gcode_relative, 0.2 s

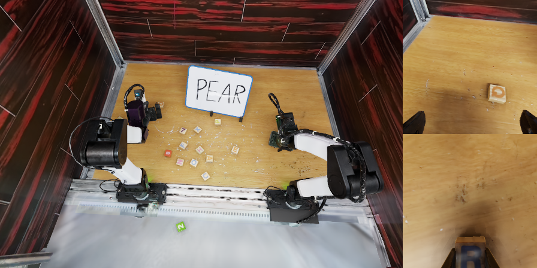R 260 -278 18, 39 -9 -92, -22 -97 1, 29. L 381 338 87, 88 12 -46, 15 -99 3, 94. Camera -173 49 889, 46 3 -89, 5 -100 0

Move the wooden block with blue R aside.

T1 G91 G1 X20.5 Y-1.3 Z29.1 A-0.1 B0.1 C1.4 S0.0
